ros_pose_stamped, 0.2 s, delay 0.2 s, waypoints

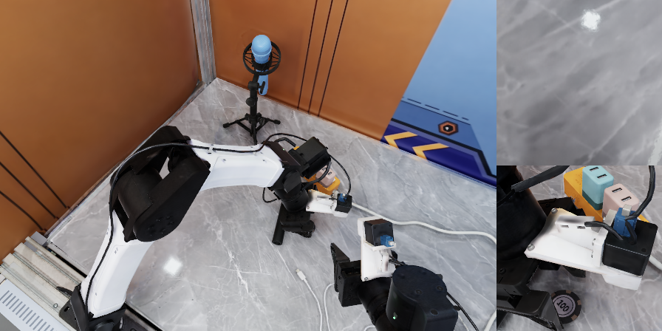R 320 -38 171, 69 58 -44, 64 -77 0, 54. L 411 61 21, 14 -40 -91, -95 -31 -1, 66. Camera 42 7 709, 51 30 -80, 51 -86 0
right_pose: {position: {x: 0.3200, y: -0.0376, z: 0.1712}, orientation: {x: -0.797, y: -0.288, z: -0.499, w: 0.181}}
right_gripper: {position: 0.0537}
left_pose: {position: {x: 0.4110, y: 0.0607, z: 0.0206}, orientation: {x: 0.791, y: -0.573, z: 0.176, w: 0.124}}
left_gripper: {position: 0.0660}

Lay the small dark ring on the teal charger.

right_pose: {position: {x: 0.3200, y: -0.0379, z: 0.1716}, orientation: {x: -0.798, y: -0.289, z: -0.496, w: 0.181}}
right_gripper: {position: 0.0548}
left_pose: {position: {x: 0.4056, y: 0.0621, z: 0.0046}, orientation: {x: 0.798, y: -0.565, z: 0.165, w: 0.126}}
left_gripper: {position: 0.0662}
